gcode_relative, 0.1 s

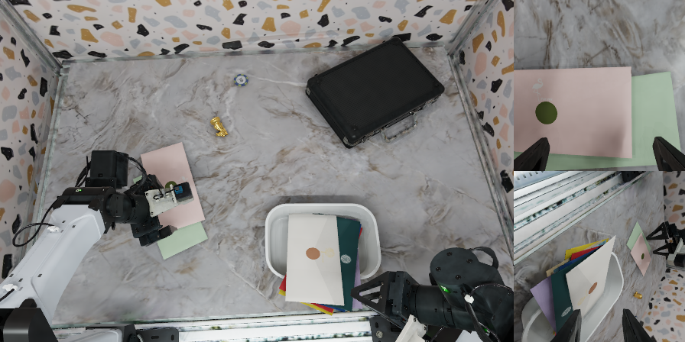R 69 -146 190, 16 71 -69, 33 62 71, 34. L 279 226 62, 20 -39 -90, -96 -28 -9, 85. Camera 51 38 828, 38 -2 -93, -5 -100 0

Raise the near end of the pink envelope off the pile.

T1 G91 G1 X4.6 Y4.8 Z12.1 A0.7 B0.3 C0.2 S34.1
T2 G91 G1 X0.0 Y0.0 Z0.0 A0.0 B0.0 C0.0 S85.9
